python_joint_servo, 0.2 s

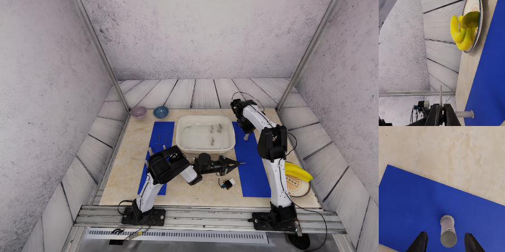R joints 15 138 128 -78 29 85, 483 -263 90, 16 -46 -87, -94 -33 1, 37. L joints -54 121 46 75 26 89, 231 -145 123, 17 -99 -1, -1 1 -100, 4. Camera -157 50 862, 65 6 -76, 4 -100 -4
right.servo_j([0.267, 2.415, 2.230, -1.360, 0.509, 1.482])
right.gripper.move(0.037)
left.servo_j([-0.944, 2.116, 0.798, 1.307, 0.448, 1.557])
left.gripper.move(0.004)

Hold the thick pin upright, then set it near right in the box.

right.servo_j([0.265, 2.414, 2.226, -1.359, 0.511, 1.476])
right.gripper.move(0.038)
left.gripper.move(0.000)
